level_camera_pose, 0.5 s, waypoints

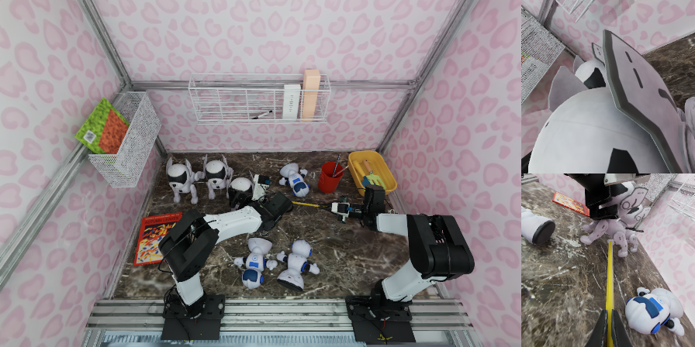R 226 758 431, -94 19 27, 15 -49 86, 6. L -85 712 469, -57 22 79, 68 66 31, 93. Camera 884, -1 79 62, 100 1 0
R557689358406519527515451586006 L479678367443522579568566531093

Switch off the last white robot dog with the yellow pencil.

R557689358406519527515451586000 L478675367442519579568564534052
